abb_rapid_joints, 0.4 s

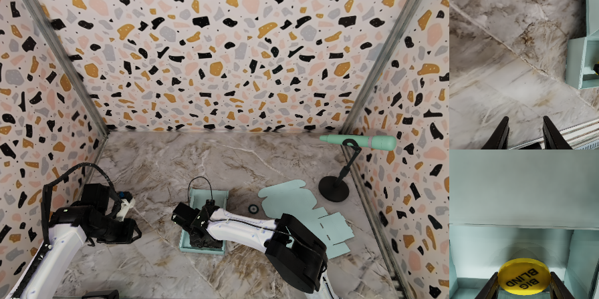R joints 61 118 85 -51 8 63, 221 38 32, 19 2 -98, -5 -100 -3, 51. L joints 4 64 49 -64 17 5, 201 268 117, 20 -29 -94, -7 -96 28, 33. Camera -74 -29 859, 65 2 -76, 2 -100 -1
T_ROB_R: MoveAbsJ [61.2,117.8,85.5,-51.4,8.2,63.3], vmax, fine, tool0;
T_ROB_R: g_MoveTo 50.8;
T_ROB_L: MoveAbsJ [4.5,64.4,48.7,-64.2,17.3,4.6], vmax, fine, tool0;
T_ROB_L: g_MoveTo 33.5;

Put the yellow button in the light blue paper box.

T_ROB_R: MoveAbsJ [60.9,118.4,84.3,-50.1,10.0,63.4], vmax, fine, tool0;
T_ROB_R: g_MoveTo 40.8;
T_ROB_L: g_MoveTo 33.9;
